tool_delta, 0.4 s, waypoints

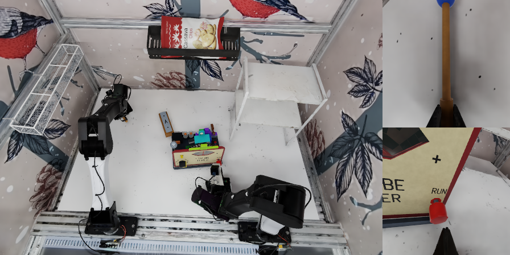R 130 876 334, 21 28 94, 95 -28 -13, 0. L -382 908 676, -32 85 41, 79 0 61, 13. Camera 932, 0 84 54, 100 0 0

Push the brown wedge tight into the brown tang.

R500500500500500500500 L505498487500499500487
